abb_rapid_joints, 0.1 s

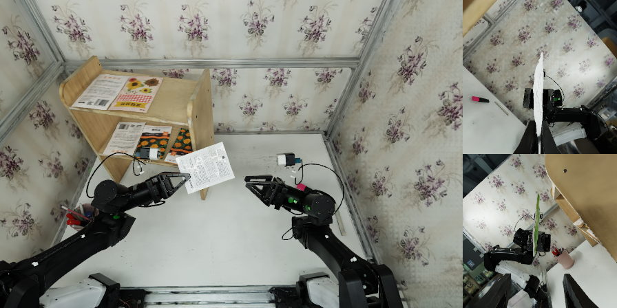R joints 8 66 24 75 -63 74, 233 -119 329, 25 94 25, 75 -3 -66, 53. L joints -25 67 33 54 47 -64, 243 55 344, 27 -93 24, -69 -1 72, 4. Camera -132 -58 884, 64 -2 -76, -1 -100 1
T_ROB_R: MoveAbsJ [8.3,66.0,24.0,74.9,-63.0,73.8], vmax, fine, tool0;
T_ROB_R: g_MoveTo 52.6;
T_ROB_L: MoveAbsJ [-24.6,66.5,32.8,54.2,47.5,-63.9], vmax, fine, tool0;
T_ROB_L: g_MoveTo 3.8;

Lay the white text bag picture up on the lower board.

T_ROB_R: MoveAbsJ [10.2,66.1,25.8,72.4,-61.9,74.0], vmax, fine, tool0;
T_ROB_R: g_MoveTo 51.8;
T_ROB_L: MoveAbsJ [-23.5,68.5,32.0,59.3,50.5,-63.0], vmax, fine, tool0;
T_ROB_L: g_MoveTo 0.0;
